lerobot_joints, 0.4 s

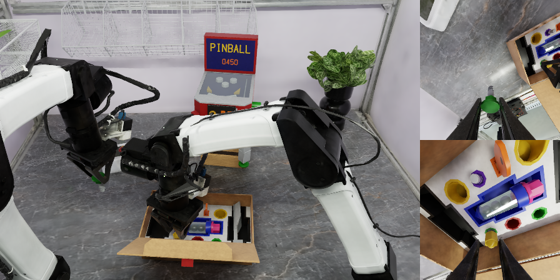R joints 67 122 100 -67 0 102, 164 76 64, 0 2 -100, -58 -81 -2, 33. L joints -14 80 73 -78 2 21, 237 239 166, 6 -4 -100, -58 -81 0, 27. Camera -357 22 678, 81 -3 -58, -4 -100 0
{"right_j1.pos": 66.7, "right_j2.pos": 121.7, "right_j3.pos": 99.7, "right_j4.pos": -67.1, "right_j5.pos": -0.2, "right_j6.pos": 101.7, "right_grip.pos": 37, "left_j1.pos": -14.0, "left_j2.pos": 79.7, "left_j3.pos": 72.9, "left_j4.pos": -78.2, "left_j5.pos": 1.7, "left_j6.pos": 20.9, "left_grip.pos": 30}

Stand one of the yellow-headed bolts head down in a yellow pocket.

{"right_j1.pos": 66.3, "right_j2.pos": 121.6, "right_j3.pos": 98.0, "right_j4.pos": -65.7, "right_j5.pos": -0.3, "right_j6.pos": 101.9, "right_grip.pos": 37, "left_j1.pos": -14.0, "left_j2.pos": 79.7, "left_j3.pos": 72.9, "left_j4.pos": -78.2, "left_j5.pos": 1.7, "left_j6.pos": 20.9, "left_grip.pos": 18}
